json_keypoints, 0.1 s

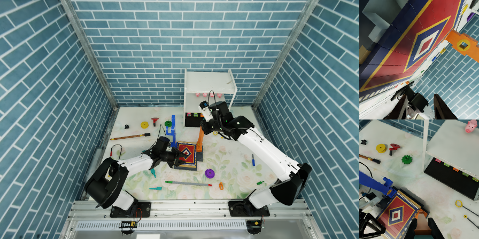R 349 -70 282, 61 36 -70, 51 -86 1, 16. L 239 21 90, 12 -84 -53, 63 -35 70, 36. Camera -122 58 892, 63 -1 -78, -1 -100 0
{"right": {"points": [274.9, -113.2, 366.0, 339.4, -54.8, 281.4, 357.7, -85.7, 281.7]}, "left": {"points": [224.6, 122.2, 153.4, 256.6, 11.7, 109.4, 221.7, 30.9, 70.7]}}

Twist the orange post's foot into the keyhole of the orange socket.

{"right": {"points": [268.9, -103.9, 365.3, 345.8, -66.2, 280.6, 352.4, -85.1, 280.5]}, "left": {"points": [224.7, 122.1, 153.5, 256.9, 11.5, 109.7, 221.6, 31.0, 70.6]}}
